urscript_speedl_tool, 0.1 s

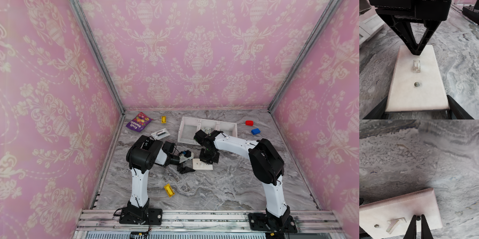R 138 858 407, 0 100 -2, 95 -1 -31, 5. L 54 880 409, 93 37 -6, -6 -2 -100, 70. Camera 897, -2 76 65, 100 3 0

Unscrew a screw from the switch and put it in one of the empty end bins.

speedl(in_tool([-0.001, 0.004, -0.002, -0.01, 0.00, -1.79]), a=5) # right
rq_move(255) # right
speedl(in_tool([0.000, 0.000, 0.000, 0.00, 0.00, 0.00]), a=5) # left
rq_move(123) # left
